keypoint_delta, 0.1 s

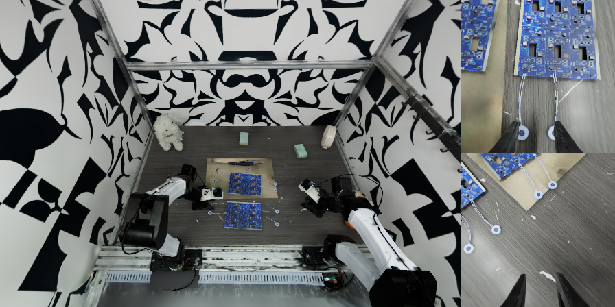R 327 809 339, -42 82 40, 69 0 72, 32. L -86 851 348, 60 80 -2, -1 -2 -100, 35. Camera 900, 0 80 60, 100 0 0

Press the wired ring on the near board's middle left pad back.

R500500500497500497503500503 L492502481494505508494503499
